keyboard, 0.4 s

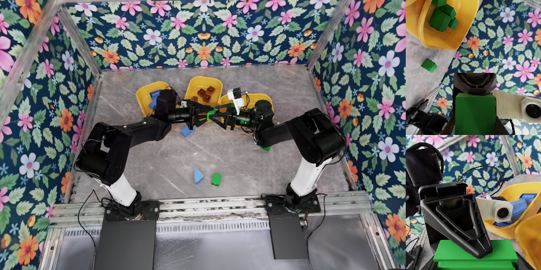R 34 711 481, -97 0 23, 20 49 85, 63. L 19 714 483, 94 24 24, 10 -87 48, 31. Camera 896, -1 88 48, 100 1 0

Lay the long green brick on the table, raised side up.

R> r2 s1 q1 x41 L> z14
